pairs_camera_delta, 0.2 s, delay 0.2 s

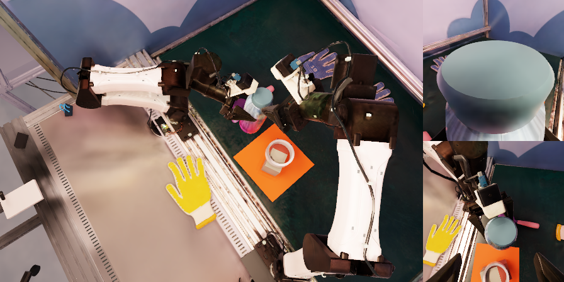R 159 -96 625, -50 -25 83, 70 -67 23, 86. L 126 -96 761, 90 41 12, -36 88 -29, 71. Camera 898, 0 -29 -96

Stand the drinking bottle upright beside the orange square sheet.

R: position x=+0 y=+0 z=+0 rotation rx=+0.0 ry=+0.1 rz=+0.0 grip=-1 | L: position x=+2 y=+3 z=-18 rotation rx=+0.1 ry=+3.5 rz=+1.0 grip=-13
